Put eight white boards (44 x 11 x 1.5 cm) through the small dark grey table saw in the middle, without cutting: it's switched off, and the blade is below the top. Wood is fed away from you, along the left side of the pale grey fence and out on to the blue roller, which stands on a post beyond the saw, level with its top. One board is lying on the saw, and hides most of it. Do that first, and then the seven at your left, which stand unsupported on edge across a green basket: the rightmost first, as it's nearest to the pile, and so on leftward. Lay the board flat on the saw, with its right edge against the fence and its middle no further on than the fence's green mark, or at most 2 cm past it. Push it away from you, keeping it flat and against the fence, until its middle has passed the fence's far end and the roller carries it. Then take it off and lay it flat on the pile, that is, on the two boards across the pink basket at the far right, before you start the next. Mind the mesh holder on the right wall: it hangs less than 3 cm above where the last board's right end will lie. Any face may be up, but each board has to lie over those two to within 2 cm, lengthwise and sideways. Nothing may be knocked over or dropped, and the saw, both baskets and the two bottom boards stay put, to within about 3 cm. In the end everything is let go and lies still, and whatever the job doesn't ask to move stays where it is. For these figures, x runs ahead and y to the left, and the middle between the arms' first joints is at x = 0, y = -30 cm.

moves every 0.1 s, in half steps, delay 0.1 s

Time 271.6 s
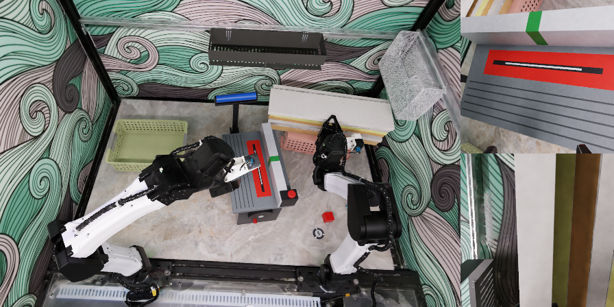C559 R596691404534499594500600501015 L509666336551572548531537412050

R510468502
R517470504500502500490
R515476506
R511484505
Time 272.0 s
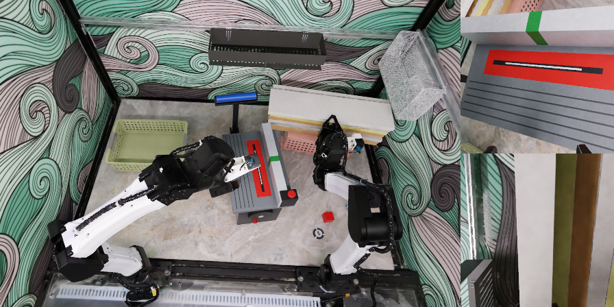C559 R596691404534500594499600500015 L509666336551572548531537412050

R511490505
R511494505
R511500505
R511500505
R511500505503502500533
R511500505503502500533
R512498504502502501526
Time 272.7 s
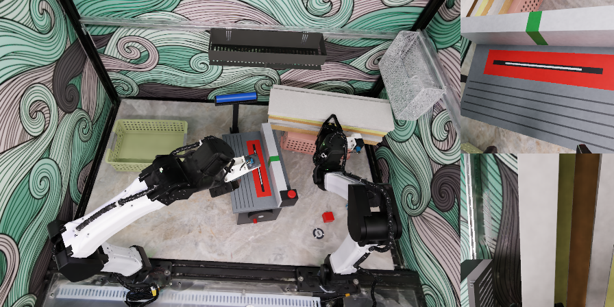C559 R596691404534500594500600500034 L509666336551572548531537412050

R510500502
R509504504
R509504504
R505502503
